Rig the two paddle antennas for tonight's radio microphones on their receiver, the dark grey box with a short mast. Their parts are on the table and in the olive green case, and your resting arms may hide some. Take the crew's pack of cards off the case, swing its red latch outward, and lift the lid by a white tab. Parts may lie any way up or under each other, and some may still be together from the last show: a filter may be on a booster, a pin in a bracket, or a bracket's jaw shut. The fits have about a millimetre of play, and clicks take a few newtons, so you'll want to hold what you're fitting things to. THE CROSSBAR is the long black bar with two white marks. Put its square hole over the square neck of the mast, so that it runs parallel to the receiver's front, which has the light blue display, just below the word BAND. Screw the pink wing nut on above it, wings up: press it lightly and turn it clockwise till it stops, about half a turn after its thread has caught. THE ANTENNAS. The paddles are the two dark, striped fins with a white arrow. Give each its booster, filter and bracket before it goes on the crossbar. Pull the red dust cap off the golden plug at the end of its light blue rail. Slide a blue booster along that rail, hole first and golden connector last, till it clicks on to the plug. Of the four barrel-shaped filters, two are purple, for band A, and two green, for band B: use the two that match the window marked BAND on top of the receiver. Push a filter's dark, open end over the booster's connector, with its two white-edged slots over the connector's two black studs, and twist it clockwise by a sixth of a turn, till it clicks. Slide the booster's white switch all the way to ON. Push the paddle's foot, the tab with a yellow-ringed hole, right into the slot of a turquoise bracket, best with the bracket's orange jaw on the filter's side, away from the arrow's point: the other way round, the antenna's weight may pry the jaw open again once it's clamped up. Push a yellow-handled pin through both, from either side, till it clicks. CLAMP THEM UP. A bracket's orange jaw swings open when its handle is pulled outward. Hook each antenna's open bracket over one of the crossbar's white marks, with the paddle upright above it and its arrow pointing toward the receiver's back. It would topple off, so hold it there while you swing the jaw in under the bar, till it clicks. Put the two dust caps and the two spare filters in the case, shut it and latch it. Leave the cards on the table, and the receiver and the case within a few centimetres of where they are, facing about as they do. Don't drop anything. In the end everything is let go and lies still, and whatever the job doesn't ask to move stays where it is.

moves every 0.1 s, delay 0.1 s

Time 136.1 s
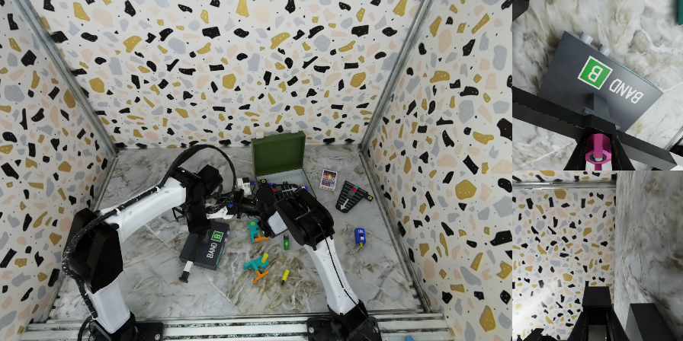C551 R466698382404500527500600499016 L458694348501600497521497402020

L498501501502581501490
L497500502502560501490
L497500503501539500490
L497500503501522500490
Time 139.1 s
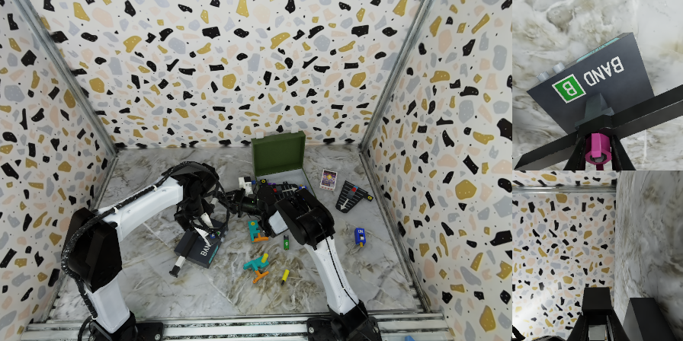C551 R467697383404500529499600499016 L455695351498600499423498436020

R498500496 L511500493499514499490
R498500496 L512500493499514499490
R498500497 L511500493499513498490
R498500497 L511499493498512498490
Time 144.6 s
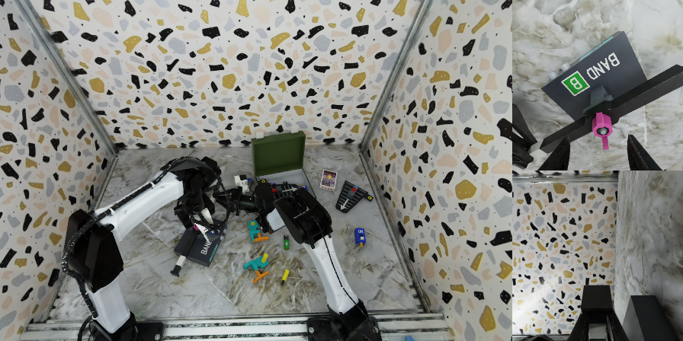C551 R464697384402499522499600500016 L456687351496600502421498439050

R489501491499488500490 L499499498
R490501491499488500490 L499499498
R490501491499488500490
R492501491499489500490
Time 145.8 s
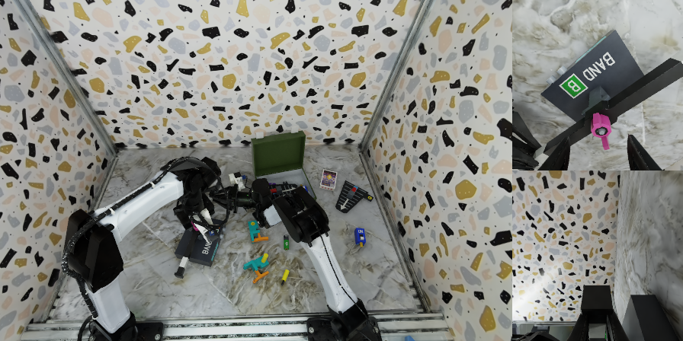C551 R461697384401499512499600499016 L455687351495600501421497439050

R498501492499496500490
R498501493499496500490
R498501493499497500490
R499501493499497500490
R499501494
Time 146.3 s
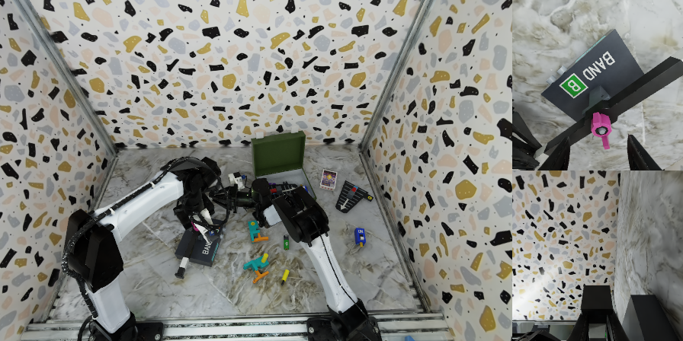C551 R461697384401499511499600499016 L455687351495600501421497439050

R499501493
R499501494
R499501494
R499501495
R500501496
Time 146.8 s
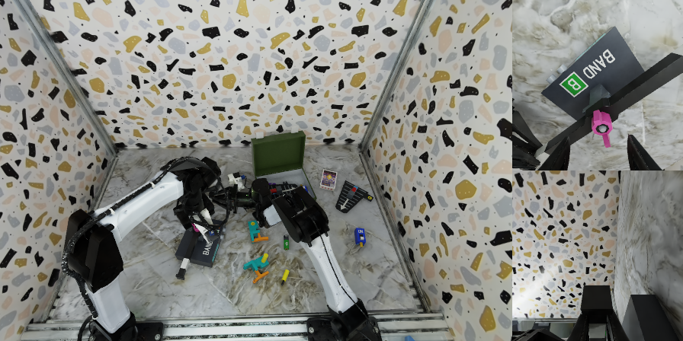C551 R461697383400499509499600499016 L455687351495600501421497439050

R500501498
hold
hold
hold
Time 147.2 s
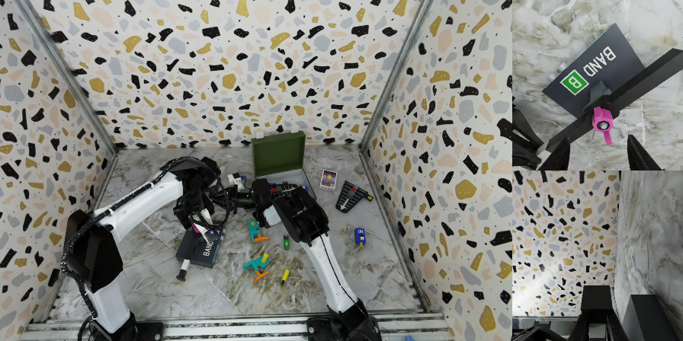C551 R461697383400499508499600499016 L455687351495600501421497439050

R500501500500500499522
R499501500500500499522
R499501502500502499517
R504497518503509500500
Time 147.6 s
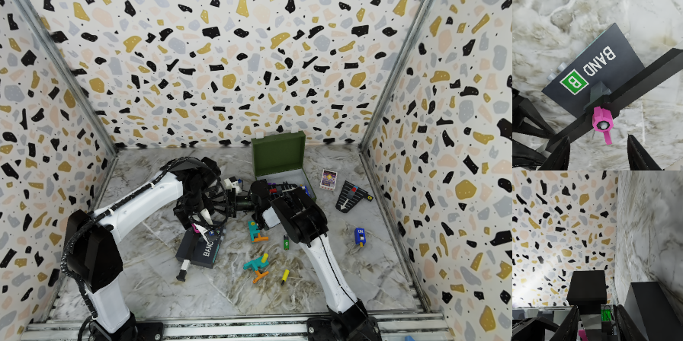C551 R459699376400500498500600496036 L455687351495600501421497439050

R507496526503512501500
R508495527503513501500
R507495525503512501500
R504495521503510501500
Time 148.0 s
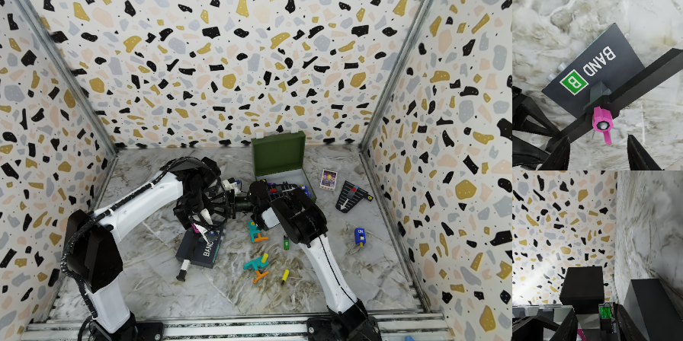C551 R459699377400500499500600496036 L455687351495600501421497439050

R501495514503507501500
R499495509502505501500
R499495506502503501500
R498496503
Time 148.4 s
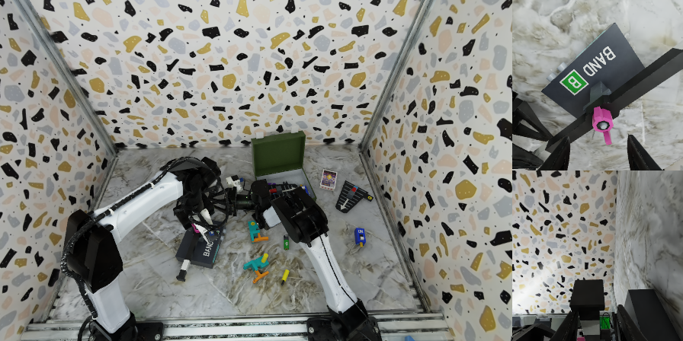C551 R460699381400500506500600498036 L455687351495600501421497439050

R498497500
R499498499
R499499498
R499499498
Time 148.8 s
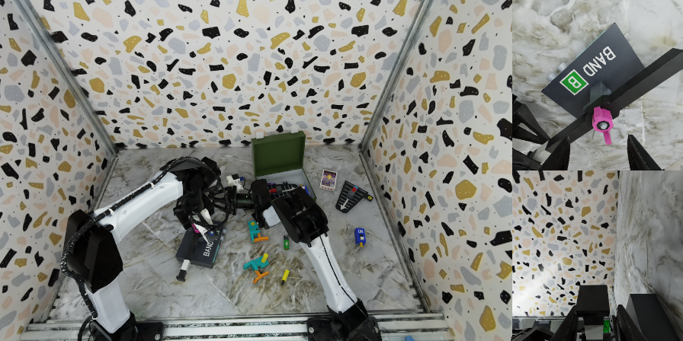C551 R460698382400499507499600499036 L455687351495600501421497439050

R499499498
R499499498
R499499498
R499499498
R500499498
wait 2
R511500497 L500495500
R523500497 L500490500
R531496499501502497540 L500490501
R536489504502506494540 L501491502
R535480507506510489538 L502494502
R532478506507513485518 L502495502
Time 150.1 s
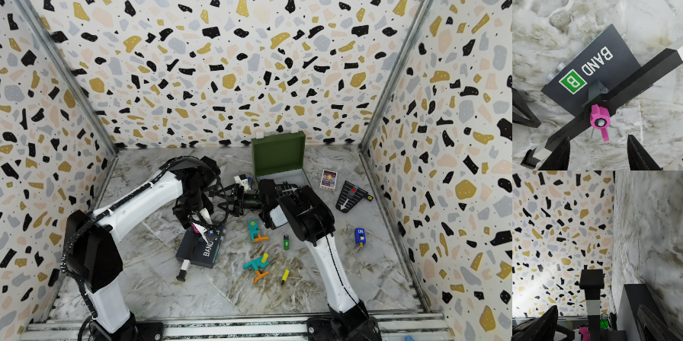C551 R468697382401502510502600499079 L455686350495600500421496439050

R532486501507513480509 L502495503
R535497498506514476500 L502495503
R538511497503513473500 L502496503
R540521496501513471500 L501498502
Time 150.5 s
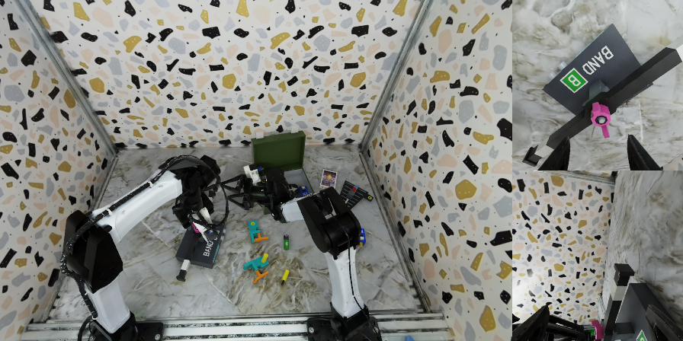C551 R476686382404514522517598510092 L455685351495600501421497439050

R538527500500511469500
R537530502499510468500
R535530507498509468500
R534523512499507468500
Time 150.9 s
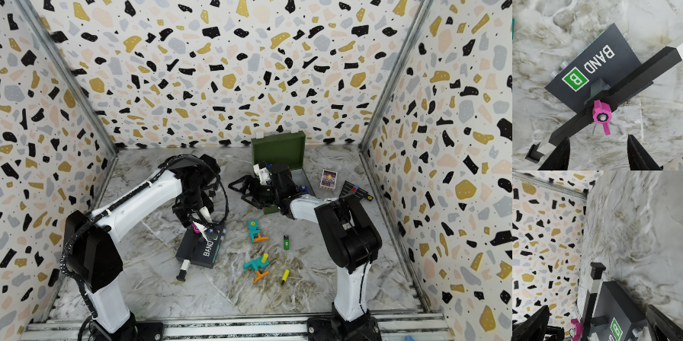C551 R485689383413538533543590511092 L455684351495600501421497439050

R534516515500506469500
R535512514500504469500
R536512512498503468500
R537514510496502468500
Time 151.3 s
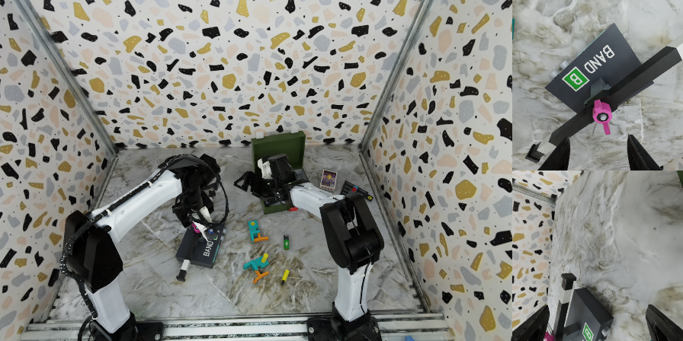C551 R492690389428558539566574512092 L455684351495600501421497439050

R538517508494501467500
R540524505491501467500
R542529501489500466500
R543528497488498466500
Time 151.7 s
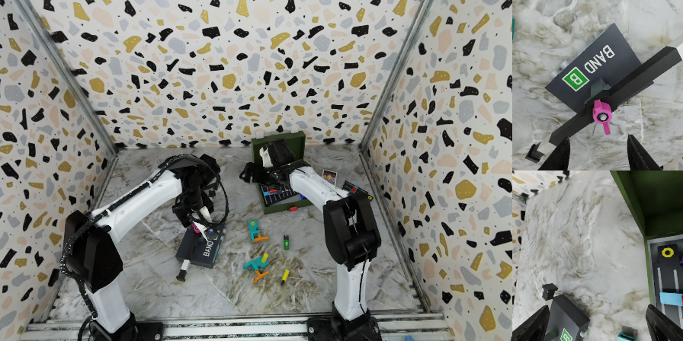C551 R499687396446573542583553514092 L455684351495600501421497439050

R544523493488497467500
R545520491487496467500
R546520487486495469500
R543520486486495471500
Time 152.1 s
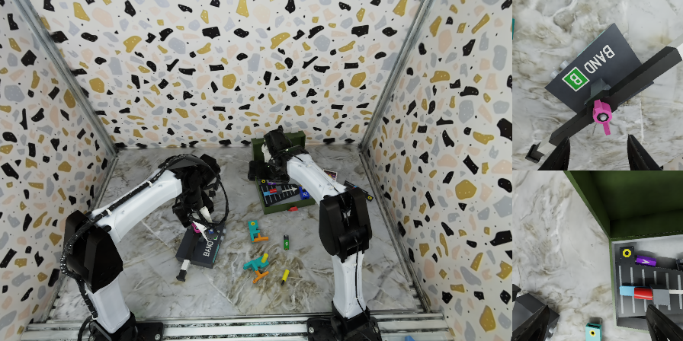C551 R508687398467587538594529516092 L455684351495600501421497439050

R539522483486496475500
R531525485488497480500
R525526487489498485500
R521526490490499488500
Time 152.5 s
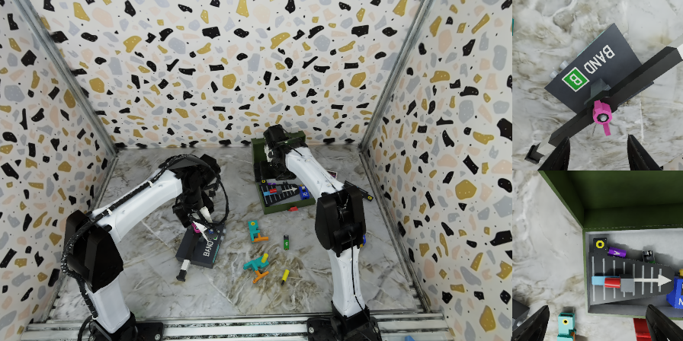C551 R515689397483593532597511520092 L455685351495600501421497439050

R518524493492500490500
R517522494493500492500
R516521495493500492500
R515522495493501492500
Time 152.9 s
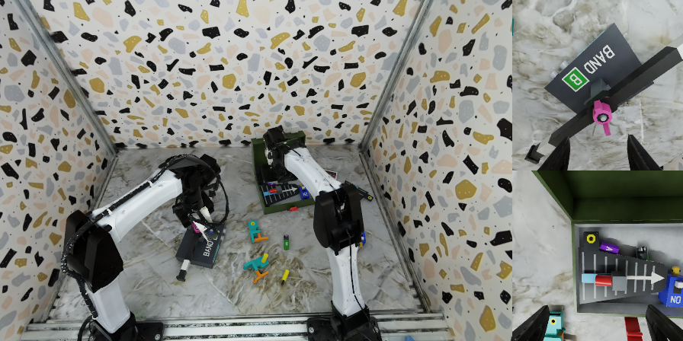C551 R518692397488595529597505522092 L455685351495600501421497439050

R514521494492501493500
R512518493493502494500
R511513493494502496500
R510512493494502496500
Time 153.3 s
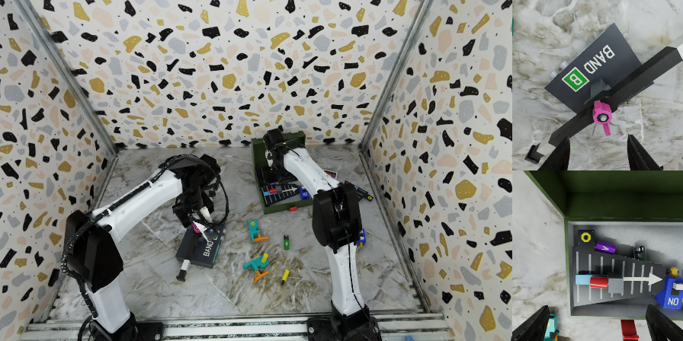C551 R519694397491596528597503523092 L455685351495600501421497439050

R510512493494502496500
R510512493494502496500
R509511494495502497500
R506508496496501498500
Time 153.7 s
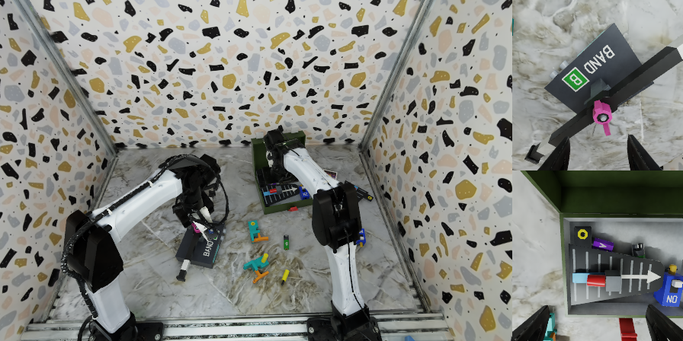C551 R520695396493596526597501522092 L455685351495600501421497439050

R503504497
R501502498
hold
hold
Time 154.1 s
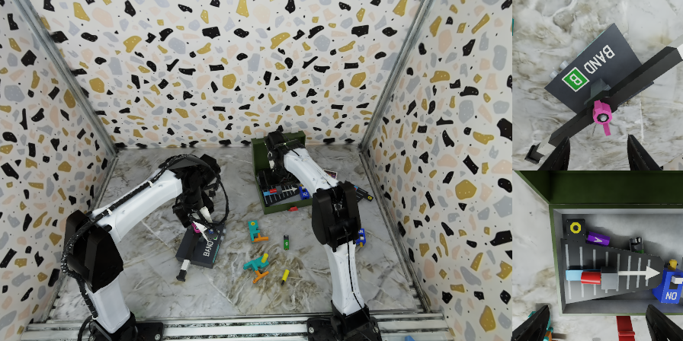C551 R521697395495597523598500522092 L455685351495600501421497439050

hold
R499508505501500500491
R499516510502501499491
R499515510502500499483
R500519508502500499488
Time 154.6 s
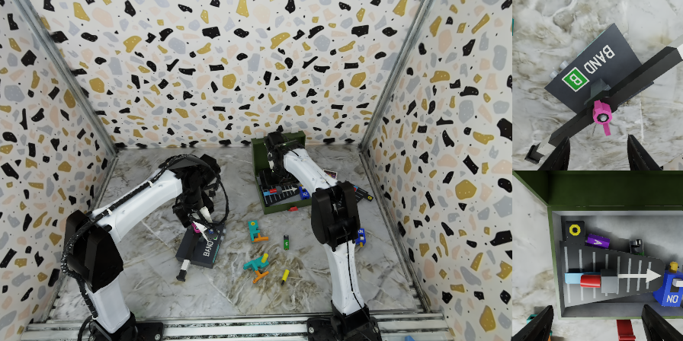C551 R521699396495597523598500521081 L455685351495600501421497439050

R500518506502500500494
R500516504
R500517504
R500516504
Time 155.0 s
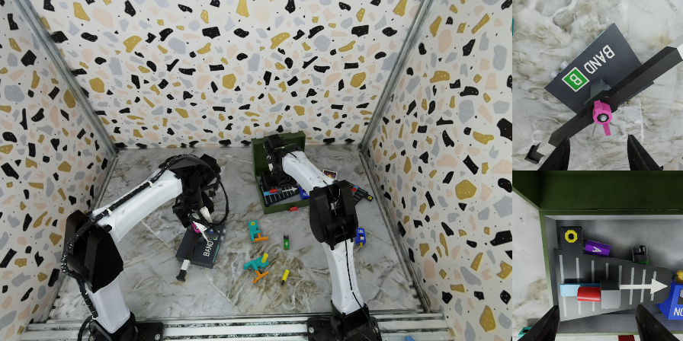C551 R521703398495597525598499521073 L455685351495600501421497439050

R500517503
R501517501
R502516500
R502516499
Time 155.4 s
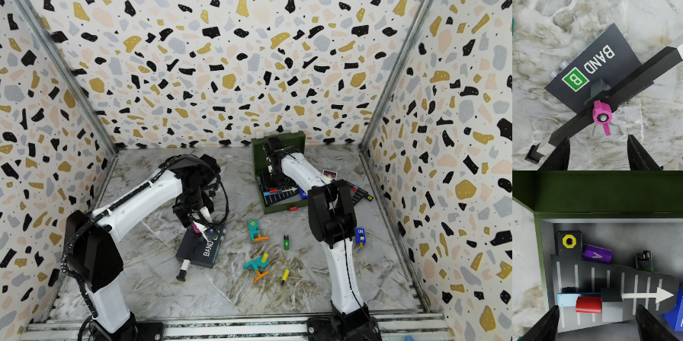C551 R521706399495597525598499521073 L455685351495600501421497439050

R502515499
R502513499
R501510500
R501508500
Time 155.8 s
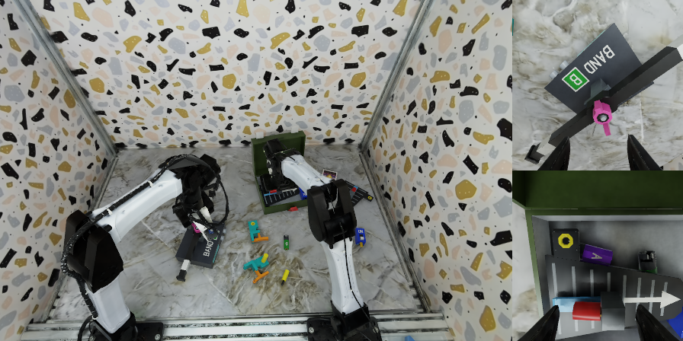C551 R521708399495597525598499521073 L455685351495600501421497439050

R501507499
R502507499499500499491
R502507499499500499491
R502506498499500499482
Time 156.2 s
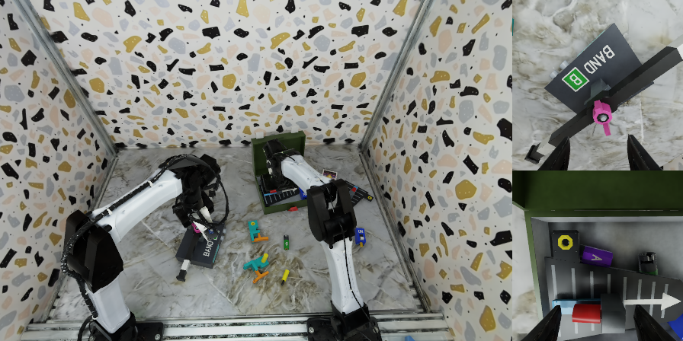C551 R521708399495597525598499521067 L455685351495600501421497439050

R501505498500500500482
R501502499500500500482
R500499500500500500482
R501499499500500500482
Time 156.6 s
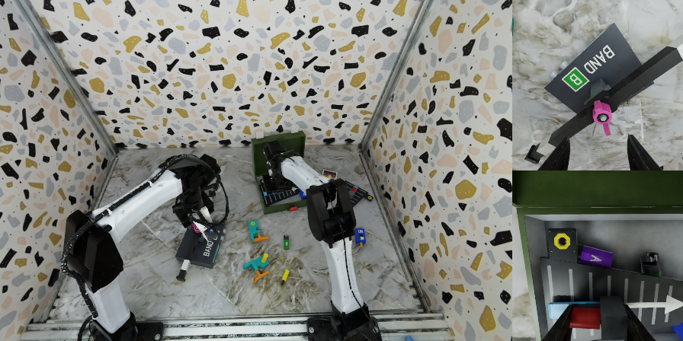C551 R521710399495597525598499521045 L455685351495600501421497439050

R501500499500500499482
R501500499500500499491
R501500499500500499491
R501500499500500499491
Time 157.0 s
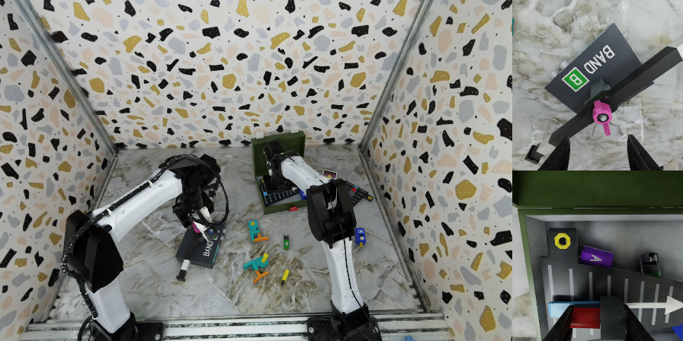C551 R521710399495597525598499521045 L455685351495600501421497439050

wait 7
L511497501503502496500
L523495502507504493500
R501490499 L536490502511506489491
R501480499 L545485501514507486491
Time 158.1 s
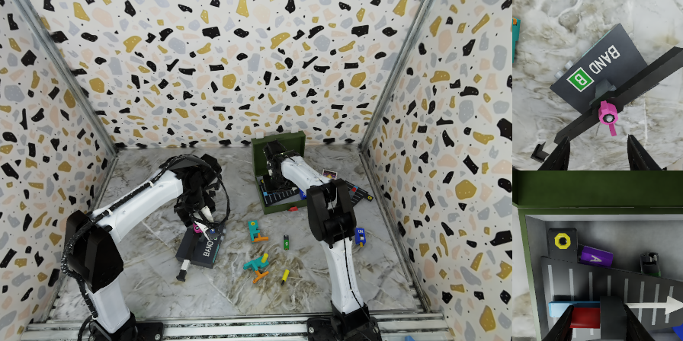C551 R521710399495597525598499521045 L458685352498600504420500440048

R501477499 L537484500512505487482
R502470497499502502490 L536480499512504486482
R500464494498503506490 L538478499513504485488
R498463496498503508490 L533481499512504486500
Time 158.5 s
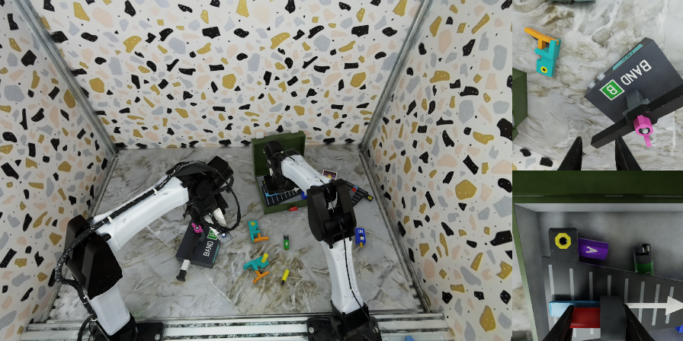C551 R523709397499598522598496521044 L470682352509599513416515447026

R500460491496507513490 L538479498512505485500
R501459482493510518490 L541477500513504484500
R499461480493509518490 L536479501512503485500
R497458478493511520490 L540477501513503483500
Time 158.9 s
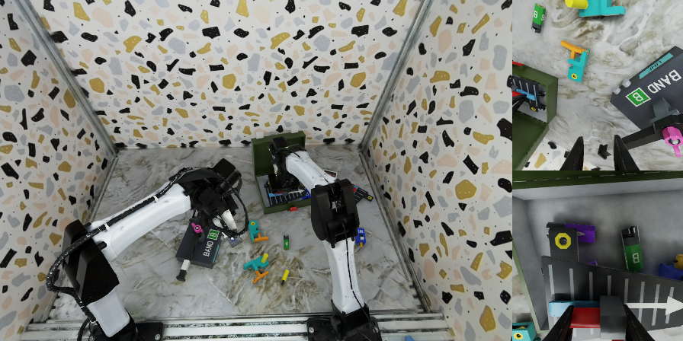C551 R527705393497599515599501514044 L481678351520595522415528455025

R494458476493512521490 L542476503515503482500
R492464477493511520490 L538476504514502483500
R492464475492511521490 L541474506515502482500
R491463474491512522490 L543473509516500481500
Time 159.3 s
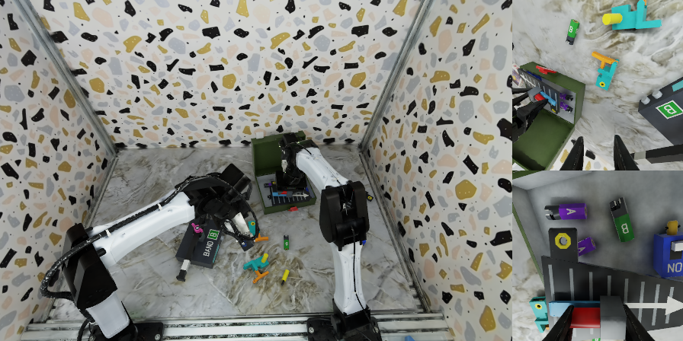C551 R529699388488599508599512502044 L492676350532590529417542462025

R490465477492511521490 L538474509515500482500
R486462477493511523490 L542477511515499482500
R483462478494510524490 L542481514514499483500
R481464479495509523490 L540483515513498484500
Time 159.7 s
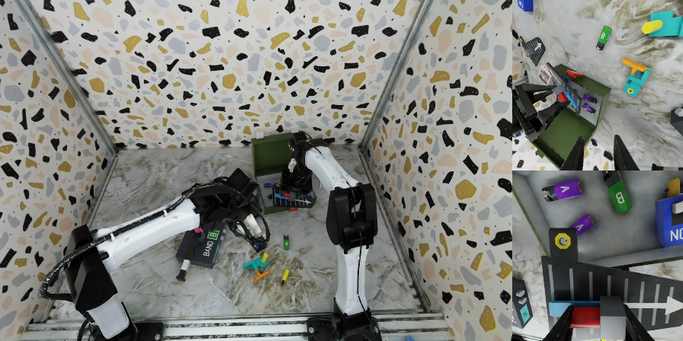C551 R531694381476597501597524490044 L503673351544582537423555469025

R479463482496508525490 L534495517510498488500
R477464484497508526490 L526502517507497491500
R476464486498507526490 L521504517506497493500
R478467491500505523490 L516500513505498493500
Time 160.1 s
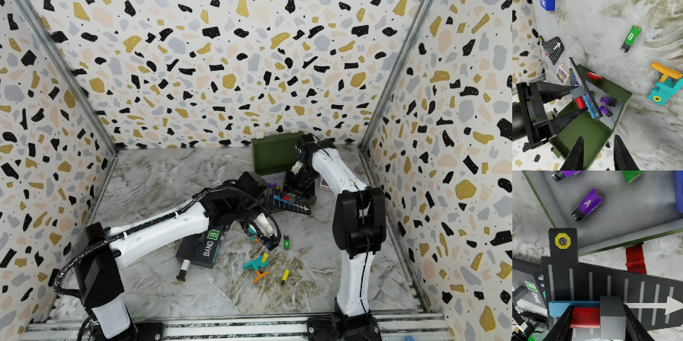C551 R529691375463593497591536480044 L511674354550576541427562473024

R478466495502504522490 L512494510505498494500
R480467496502504521490 L509490507505498494500
R481467496502504520490 L507490506504498494500
R481467497502503520490 L507491506504498495500
